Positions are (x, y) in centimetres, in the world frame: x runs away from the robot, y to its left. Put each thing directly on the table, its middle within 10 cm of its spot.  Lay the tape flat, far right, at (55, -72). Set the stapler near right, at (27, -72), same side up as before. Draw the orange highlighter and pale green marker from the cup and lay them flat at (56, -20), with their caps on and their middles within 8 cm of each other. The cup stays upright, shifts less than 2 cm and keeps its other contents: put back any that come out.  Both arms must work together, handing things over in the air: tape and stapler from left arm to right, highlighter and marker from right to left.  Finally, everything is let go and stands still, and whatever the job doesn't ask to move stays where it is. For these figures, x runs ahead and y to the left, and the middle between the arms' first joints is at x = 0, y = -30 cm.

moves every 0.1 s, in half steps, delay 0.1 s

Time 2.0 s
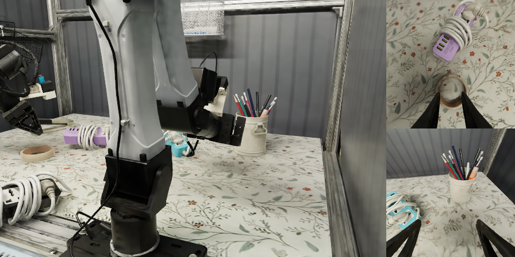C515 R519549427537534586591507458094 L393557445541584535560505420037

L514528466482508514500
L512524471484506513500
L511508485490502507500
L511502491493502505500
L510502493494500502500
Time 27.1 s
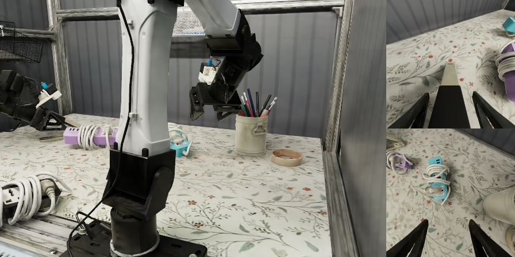C515 R509544435470576558593511535069 L389564491571552548556500417074

L495506498
L496502500
L491502495502498504500
L485504491
L484504487503498503500
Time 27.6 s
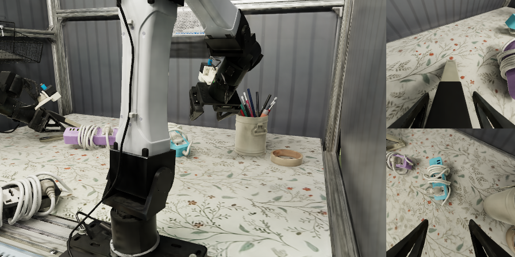C515 R509544435469575558593511535069 L388566490569553549558501418074

L488496492
L491490495507500501500
L490484498509500501500
L488484497510498502500
L487484495510498502500
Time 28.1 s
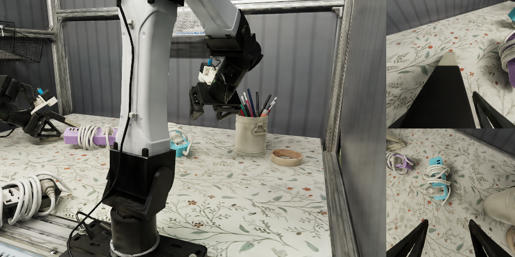C515 R509544435469575558593511535069 L385570487567555550559501419074

L493478499509500501500
L495476504509500501500
L499476507508500499500
L501478506508502499500
L502478504508502499500
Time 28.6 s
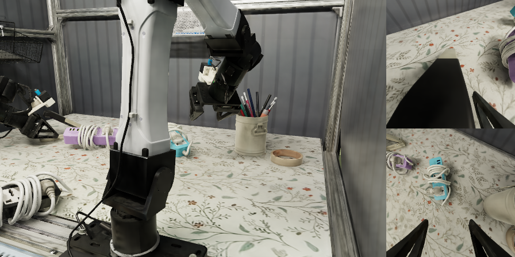C515 R509544435469575558593511535069 L384569486566555551560503420074

L502480504506502499500
L502482504
L503488501
L502496499
hold
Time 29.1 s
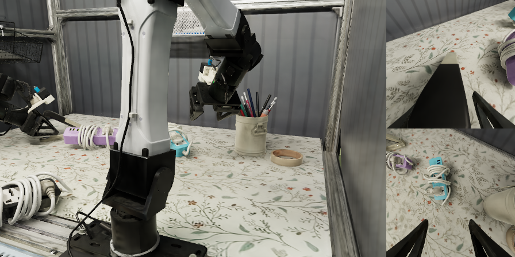C515 R509544435469575558593511535069 L384567487566553553559505420074

hold
hold
L511482506494504501477
L522462515489508505477
L530442524485510506487
L536438524482512508500
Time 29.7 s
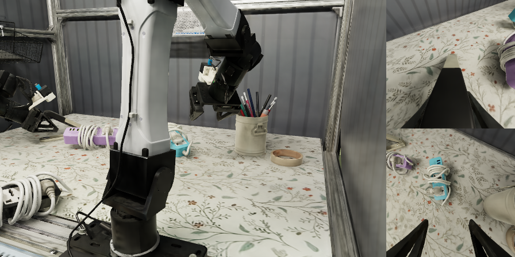C515 R509544435469575558593511535069 L385561491566555551558505419052

L527472502479510507490
L515504485481508506490
L504520479485504504486
L503514486491502504491
L504506494494502502485
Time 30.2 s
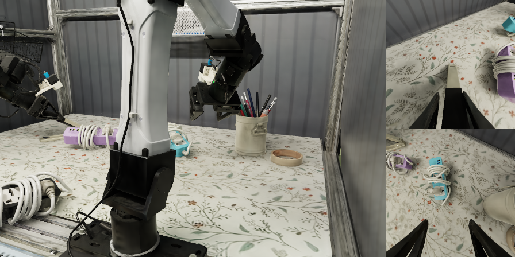C515 R509544435469575558593511535069 L388557492567560544555500417035

L504502498498502501489
L504500500500500500494
L503500501500500500495
L503500501500500500495
L503500501500500500505
L500508500
L497514497503500497500
L491526493504500494500
L488534492505500491500
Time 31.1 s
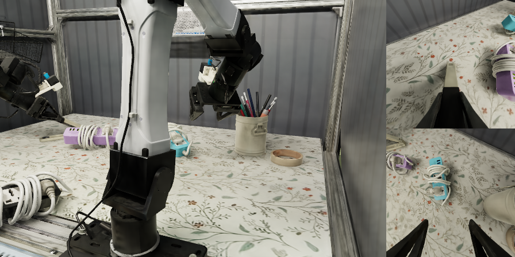C515 R509544435469575558593511535069 L388558491567560544555501416030

L489536489503502492500
L489540489501502493500
L488542488
L488546488498500494500
L487548486
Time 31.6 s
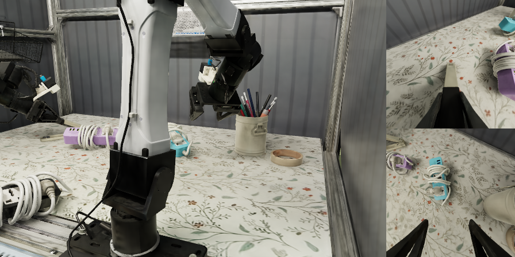C515 R509544435469575558593511535069 L388559491571554546553503415030

L485550485495498498500
L484554483493496499500
L482554484491496499500
L485552485490496502500
L484548483486496504500
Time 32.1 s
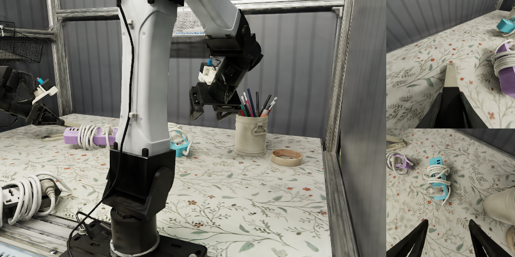C515 R509544435469575558593511535069 L388560491573549547552504415030

L484548483486494504500
L484548483485494504500
L484548483485494504500
L484544483485494506500
L486540482485496506500
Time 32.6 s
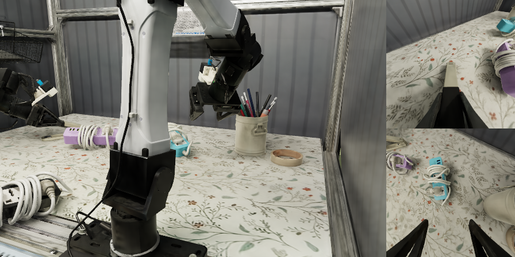C515 R509544435469575558593511535069 L387563491573550547553503415030

L489528485489496505500
L493518490493498503500
L494512492494498502500
L496506495
hold
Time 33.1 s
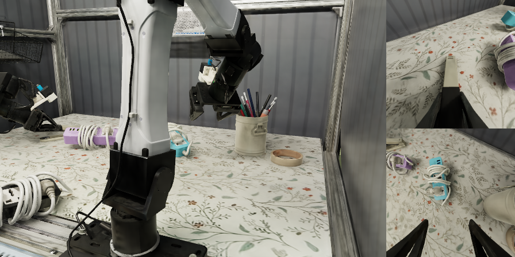C515 R509544435469575558593511535069 L386566489571553546554501416030

hold
hold
R493498505502496499500 L500498500499500498527
R484496509503492501500 L500498500499500498527
R471492514505486502500 L502490506504502498517
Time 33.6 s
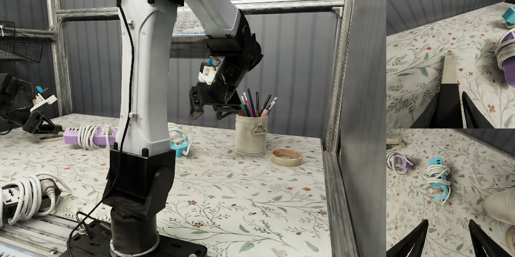C515 R509544435469575558593511535069 L384570486569558543555496417055

R461490521508480503500 L509468522515504496500
R452488525508474503500 L508472523515504496500
R447488529510472502500 L502482521516506497500
R448488531510472502500 L499496518513506499500
R450492530509472505500 L499510513509506501500
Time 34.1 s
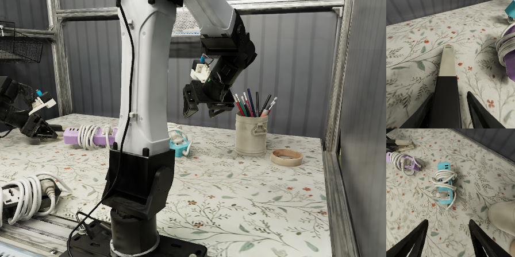C515 R502542438462572558588510546069 L383571487569558543555497417056

R450492530509472505500 L505512511506506499500
R450492530509472505500 L509506511506506499500
R446490527509472505500 L508502509504506498500
R446490527509472505500 L507500506
R446492527509470505500 L506500504502504499493
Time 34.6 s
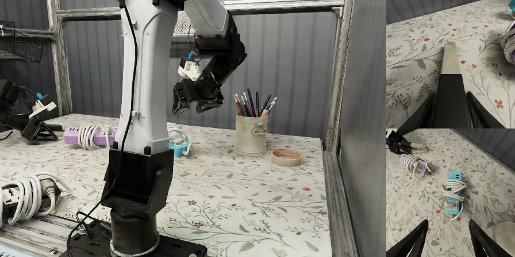C515 R495540442453569555581508558069 L383573488569558543554498416056

R446492527509470505500 L505500502502504499492
R446494525507472506500 L505500502502504499489
R446492525507472506500 L505500502502504499493
R445492524507472506500 L504500500499504498460
R446494525507472506500 L504500498499502498460
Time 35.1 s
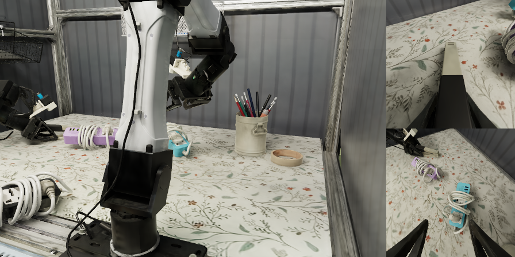C515 R487538447444565551571506570069 L383573488569558543553499415036

R447494523507472506500 L504500498499502498465
R446494521507472506500 L504500498500502500464
R444496522507472506500 L504482498499502498464
R443496520507472506500 L504464498
R445498519504474505500 L509436496500504500490
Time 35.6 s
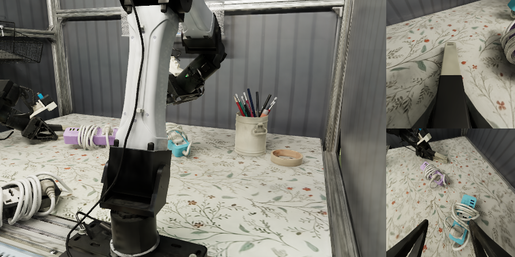C515 R478537451436562546560503580069 L384573488569558542553498415036

R449500518504476505500 L514408492502506499490
R456502514502482506500 L516398497506506498490
R456504514501484506500 L530384504514512496490
R452506516501484506500 L545380504517518495490
R455504517502486504500 L548390501517520495490
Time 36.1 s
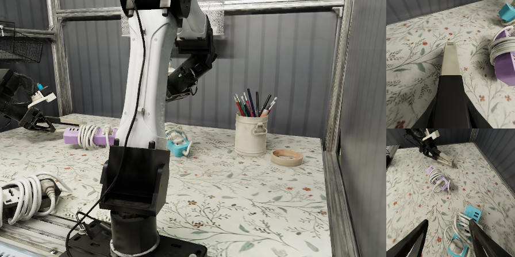C515 R472536454431560541552501585069 L385563485569562536551493414036

R451508517500488504500 L561398491517530493490
R447510518502490504500 L574406484516538491490
R457510521502494504500 L565418485516534491490
R461512521 L576424478517540488490
R465514519 L580432474515544489490
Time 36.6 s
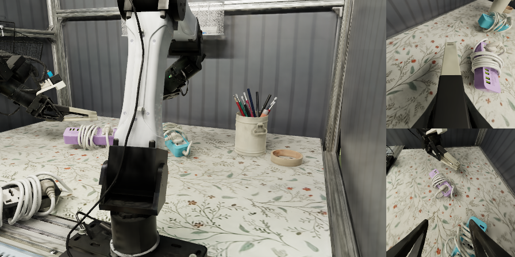C515 R465536456429558539548499588069 L395555482574563524535494407036

R471518514 L575438481514540487490
R476520510494498502500 L584442477513544486490
R485522506494498501500 L583448471512546486490
R489524505494498501500 L574450475510540487490
R489522505494498501500 L581446470512544486490
